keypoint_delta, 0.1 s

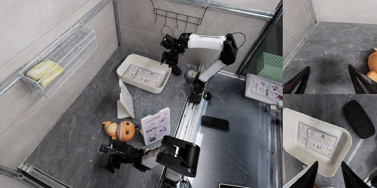R 163 798 845, -27 94 23, 95 29 -10, 58. L -191 883 256, -87 47 13, 17 4 98, 94. Camera 955, 0 80 60, 100 0 0

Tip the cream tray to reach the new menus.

R505512496532520485521501456
